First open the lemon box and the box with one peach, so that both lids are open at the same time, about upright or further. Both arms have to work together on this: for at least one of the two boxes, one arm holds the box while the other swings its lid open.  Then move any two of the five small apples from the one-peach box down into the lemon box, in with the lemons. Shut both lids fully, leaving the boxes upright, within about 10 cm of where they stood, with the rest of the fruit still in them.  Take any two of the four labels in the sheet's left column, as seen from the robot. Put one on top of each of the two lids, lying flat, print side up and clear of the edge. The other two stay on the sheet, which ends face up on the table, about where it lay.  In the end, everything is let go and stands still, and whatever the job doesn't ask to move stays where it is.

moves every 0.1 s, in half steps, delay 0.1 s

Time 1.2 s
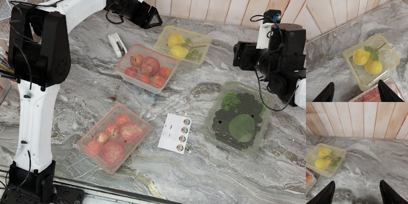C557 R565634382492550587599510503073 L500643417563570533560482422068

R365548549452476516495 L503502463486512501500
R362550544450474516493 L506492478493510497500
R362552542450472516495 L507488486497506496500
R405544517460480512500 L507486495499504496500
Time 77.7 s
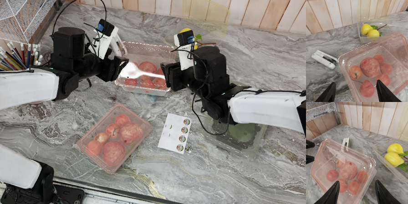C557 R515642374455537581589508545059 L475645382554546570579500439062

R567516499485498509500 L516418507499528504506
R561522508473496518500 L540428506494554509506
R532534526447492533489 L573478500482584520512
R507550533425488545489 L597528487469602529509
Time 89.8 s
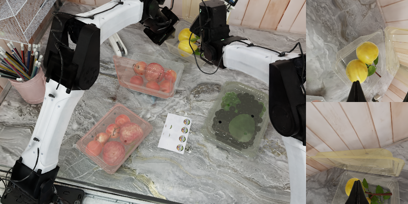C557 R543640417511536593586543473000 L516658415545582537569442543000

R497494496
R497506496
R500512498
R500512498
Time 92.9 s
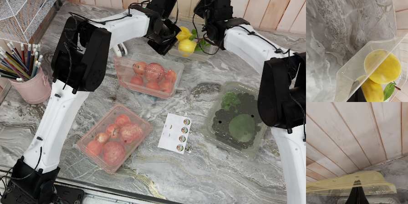C557 R547636432510533594586545475000 L518669417542581542565441549000

R508534511493498497500 L489492488496494503500
R508532509495498497500 L492492489496496503500
R505522505 L495494493
R500510502 L499494494
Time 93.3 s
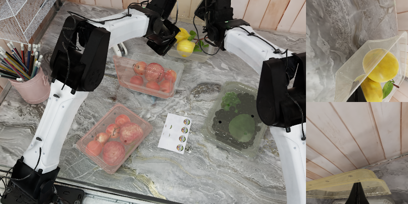C557 R548640433510536593586543474000 L517669416540581542564442551000

R496498501 L499494496
R496494501 L502492498
R496494501 L504494501
R496494501 L505494503
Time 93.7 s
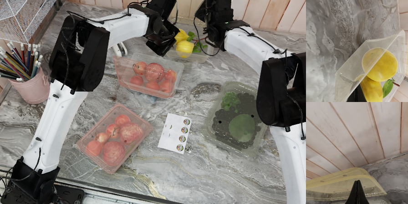C557 R548641434510536593587542474000 L516669415539582541564444552000

R496494501 L505494503
R496496501 L505494503
L505494503
L505496503
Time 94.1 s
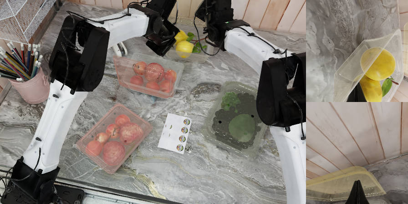C557 R548640434510536593587543474000 L516669415539582541564444552000

L505494503
R498500488 L505484505
R495502476 L504474507
R495504462 L504462509
R496490452 L505454513
R495450436509502502500 L498440511
R499420423515502505500 L489432506
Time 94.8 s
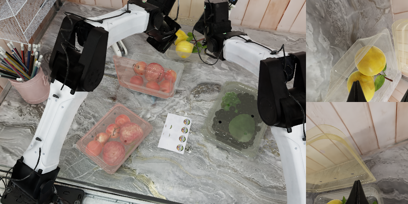C557 R548652428510543590588539472000 L517665416539582541564443552000

R501410445520504506500 L486448503
R501418473520504506500 L490460502
R503436495518504507500 L495472505
R505460493509504504500 L495480507
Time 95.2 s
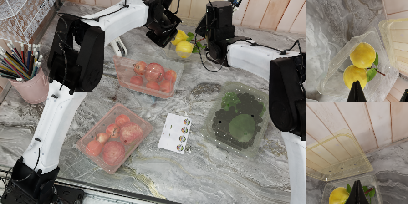C557 R548645421509539592588541474000 L516659415538583541565444552000

R504468489507504503500 L498482509
R504468489505504503500 L498482511
R504468491505504503500 L498486511
R501468496507502503500 L498488509
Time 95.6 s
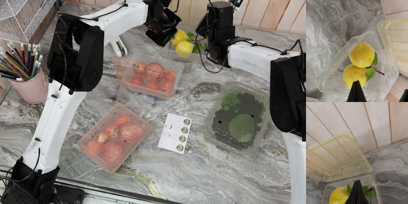C557 R548644420510538592587541474000 L516658415539583541565444551000

R499480496 L499496504
R498496498
R498510498
R500512500
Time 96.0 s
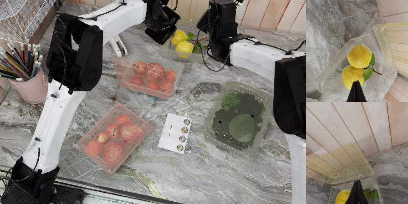C557 R548640420510535593587543475000 L516657416539582542565443551000

R500512500
R500508500
R500510500
R500508500
R500508500
R500508500
R500508500
R525500473489468484514 L482480473504526522514
R552494443479436465512 L465462448509552543510
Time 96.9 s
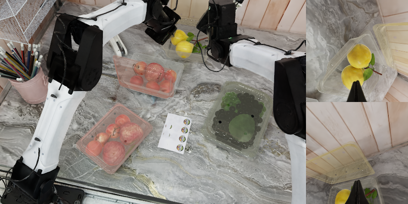C557 R548641419509536593587542475001 L515657416539582541565444550001

R569478419472408453522 L450450422510574559519
R584444418478394449512 L441444410509586567510
R568438411480382449520 L429466390498592572520
R544464395471372447513 L426492372482596575514
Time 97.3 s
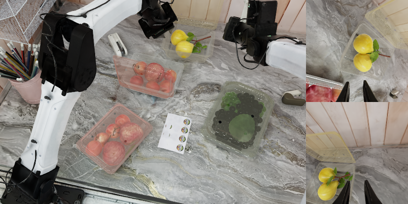C557 R568636408484550585598519507030 L508646406531589534591462517027

R536488385462368444519 L418516357471598577522
R532492375460366445513 L413524352465598580515
R511510394466398464507 L430524385471570561508
R493546412468432482500 L451516426480544541500
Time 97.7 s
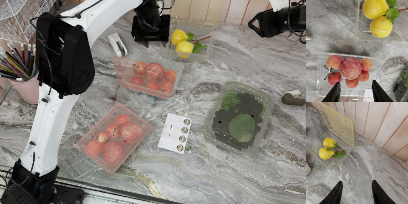C557 R577626401464565567586496551049 L501645391514598517598489481049

R477570427467460496500 L466512460488522523500
R475554454476474503500 L473514477491510516500
R478534472485482507500 L480514482493506514500
R482522481489488508500 L482514483492502512500
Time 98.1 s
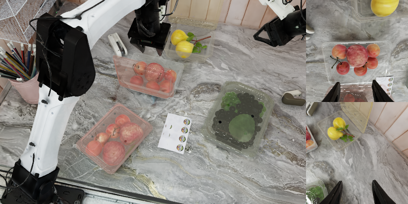C557 R578630393458574552575496566049 L498645386508599512595497468049

R485516489491492508500 L485514487494500509500
R491510494495496505500 L490514492495500505500
R496502499 L495510495
R498494502 L500504498
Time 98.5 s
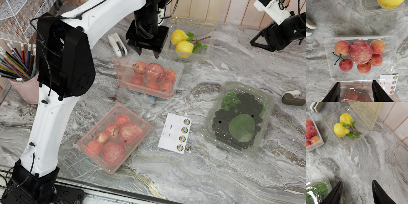C557 R576634391453575546572502570049 L496646384503600509594500467049

R501492504
R503492504
R503494504
R503494504
R503494504
R503494504
R503494504
R503494504
R503496504
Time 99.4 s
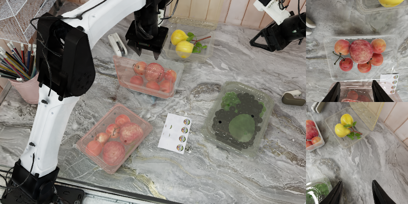C557 R576633391453575546571502570049 L496646384503600509594500467049

R502496502
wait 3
L483526495496498501500
L465550491491496504500
L454566485485496505500
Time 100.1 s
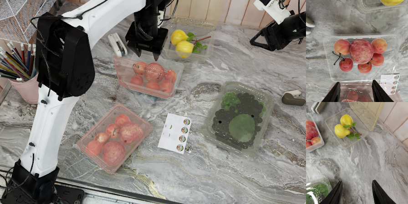C557 R576633391453575547571501570049 L495649383502600507594500467049

L452564493488494500500
L465558501493496497500
L482554504
L500542508505502493500
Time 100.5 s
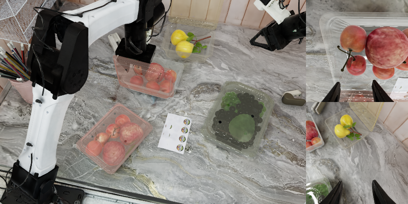C557 R576633391453575547571501570049 L486662379497600497596502471049

L508538511507502493500
L509528513507502493500
L509526513507502495500
L508526511505502495500
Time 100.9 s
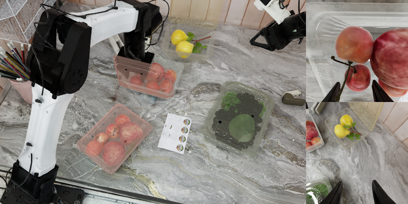C557 R576633391453574547572501570049 L486669379498600498595501470049

L505530507
L505522505
L503516504
L503510504
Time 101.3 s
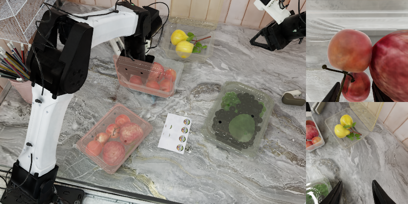C557 R576633391453575547572501570049 L486672380500600499595500470049

L502510502
L502508502
L500508500
L500508500
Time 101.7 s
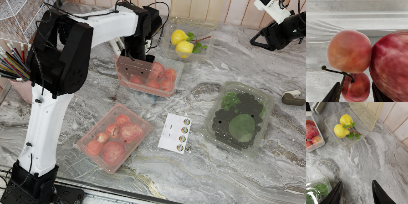C557 R576633391453575547572501570049 L487672380500600500595500470049

L500508500
L500508500
L498506498
L498506498
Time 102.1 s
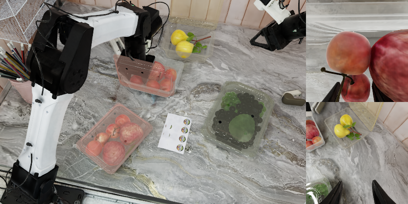C557 R576633391453575547572501570049 L487672381500600500595500469049

L498506498
L498506498
L498506498
L498506498
L498504498
L498504498
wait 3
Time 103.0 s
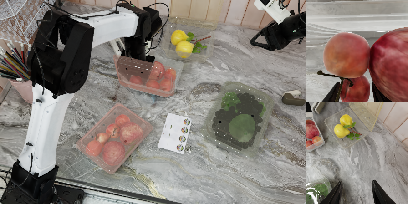C557 R576633391453575547572501570049 L487673381500600500595500469049

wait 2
L500498498500500500495
L500498498500500500495
L500498498500500500494
L500498498500500500494
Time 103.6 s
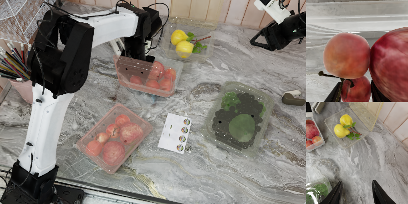C557 R576633391453575547572501570049 L487673381500600500595500469044

L500498498500500500494
L500498498500500500494
L500500498500500500494
L500498500500500500495
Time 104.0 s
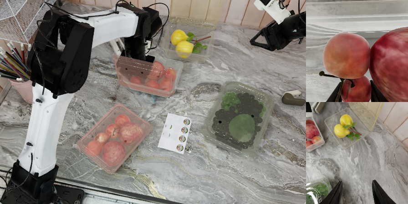C557 R576633391453575547572501570049 L487673381500600500595500469040

L500498500500500500495
L500480500500500500507
L500460500
L500438502
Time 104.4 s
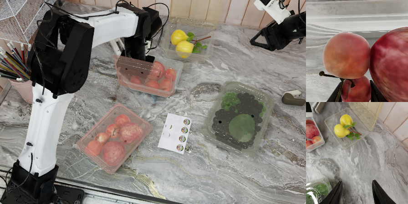C557 R576633391453575547572501570049 L486673380499600498595500469039

L505418507
L510396518507500496500
L509384523511500494500
L516380529513500493500
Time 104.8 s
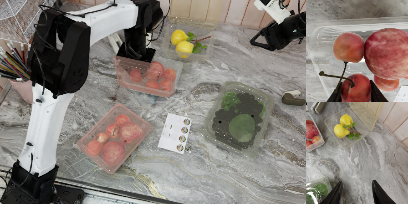C557 R576633391453575547572501570049 L487664382500600499595500469039

L520384531515502493500
L550414545527518491500
L576456554537534491500
L598496564546544493500
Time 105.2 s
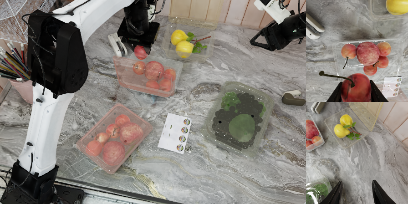C557 R576633391453575547572501570049 L492646389507599511594497467039

L622506580555552491500
L633502596564552485500
L633498606568552484500
L633494612570552482500
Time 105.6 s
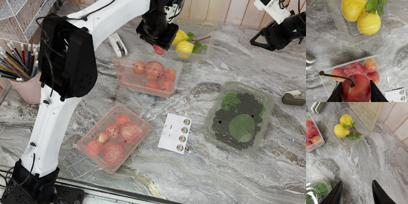C557 R576633391453575547572501570049 L509648398517593531582504442039

L637488613572552482500
L640482611574552481500
L646476608575554479500
L614462583561540480500
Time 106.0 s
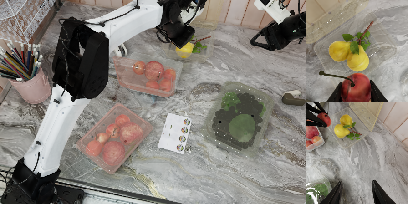C557 R576633391453575547572501570049 L526654411532582547566517426039

L581446559545526481500
L552434537531514484500
L540434529526508485500
L535446524520506486500
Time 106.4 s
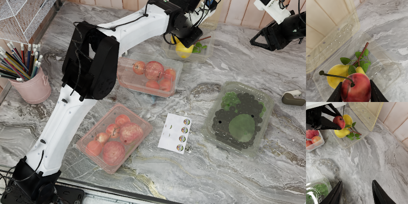C557 R576633391453575547572501570049 L532654416538576553559524423039

L532454518518504486500
L527460515514504489500
L520474508511502492500
L513486504505502495500
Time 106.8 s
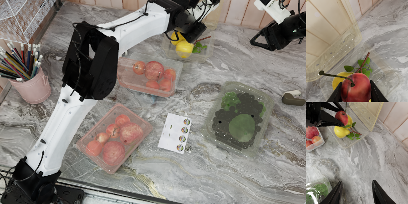C557 R576633391453575547572501570049 L535648418543569558559527424039

L504496501
hold
L496502501
L496504499
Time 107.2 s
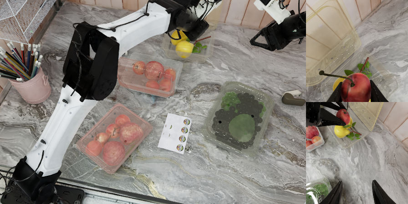C557 R576633391453575547572501570049 L536647418544568559559527424039

L496504499
L496504499
L496504499
L496504499
L498504498
L498504498
L498504498
L500526508
L503548516
L505566524
L507578527
L504564528
L504538530
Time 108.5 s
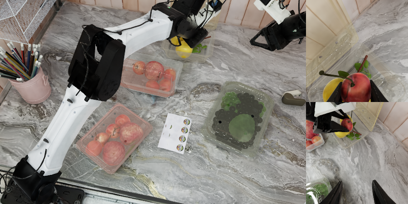C557 R576633391453575547572501570049 L537658419543571556558526423039

L504516532507500496500
L506512531507500495500
L505520527507500496500
L503530526
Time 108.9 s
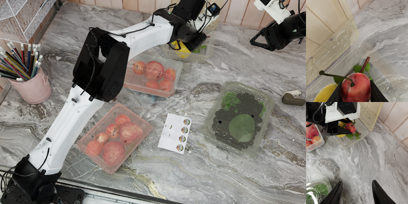C557 R576633391453575547572501570049 L538663422543570557558526423039

L502522520
L502510518
L499500515
L499496515
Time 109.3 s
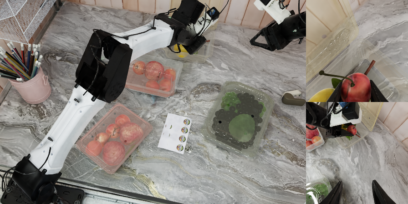C557 R576633391453575547572501570049 L538667423543570557558526423039

L499496515
L499496515
L498498513
L500500508
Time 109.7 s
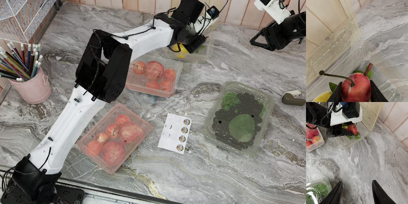C557 R576633391453575547572501570049 L538666424544569558558527423039

hold
hold
hold
hold
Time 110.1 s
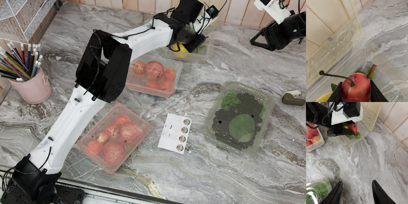C557 R576633391453575547572501570049 L538666425544568558558527424039

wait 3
L502500498498500500514
L502500498498500500511
L500502498498500500506
L497506495
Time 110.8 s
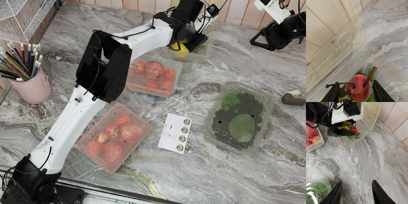C557 R576633391453575547572501570049 L538665426545567559559528424051

L497508495
L497508495
L496490491
L494470489
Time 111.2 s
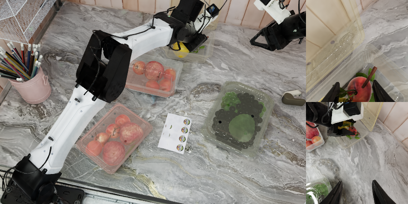C557 R576633391453575547572501570049 L538665425544568558559527424051

L491452487
L492430489
L486394482
L480364473505500495500
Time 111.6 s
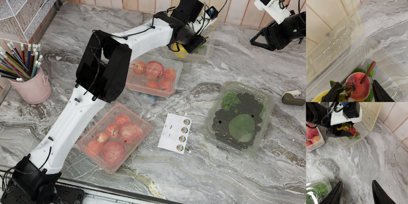C557 R576633391453575547572501570049 L537667423542572556558526423051

L472340461509500492500
L462336451509500492500
L435378431486480501500
L414422415463460507500
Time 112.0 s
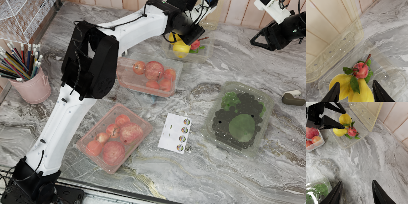C557 R576633391453575547572501570049 L532650418543571556558526423051

L391470401442444514500
L372498391432434518500
L365500384431430520500
L362490379431428520500
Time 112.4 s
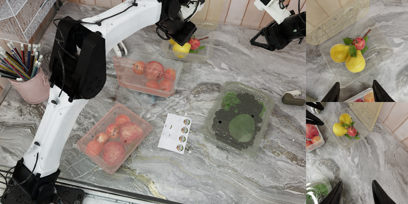C557 R576633391453575547572501570049 L520648405526586543573511433051

L358478383433428520500
L357472384434426519500
L394468409454446513500
L436464435471466508500
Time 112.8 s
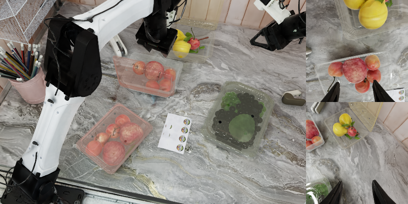C557 R576633391453575547572501570049 L501651391506598517591502458051

L471462457488484502500
L484462471496492501500
L488462480
L488462482
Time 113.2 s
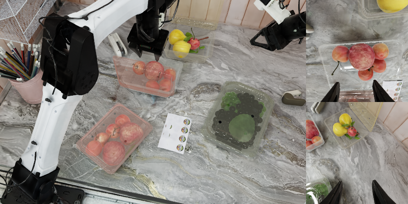C557 R576633391453575547572501570049 L496651387502600509595501467051

L491466485
L494480489
L497496495
L499508496
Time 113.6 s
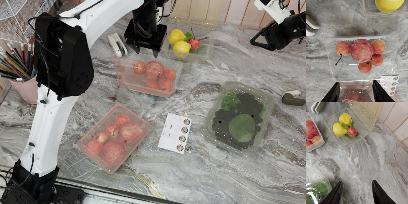C557 R576633391453575547572501570049 L495645385503599510595500469051

L502512498
L502512500
L500510500
L500508502
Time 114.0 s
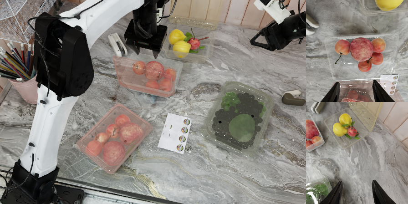C557 R576633391453575547572501570049 L495645384503599510595500469051

L501508504
L501506504
L501506504
L501506504
L494516511504532507500
L485524519507566515500
L478534525509594523500
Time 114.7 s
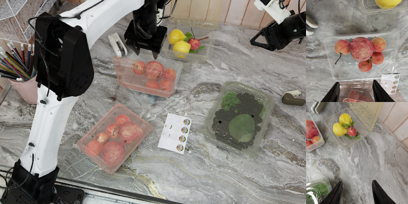C557 R576633391453575547572501570049 L495646384502600509593501463051

L474534532513610526500
L473530538516616527500
L470524543520620527500
L472516544521612522500
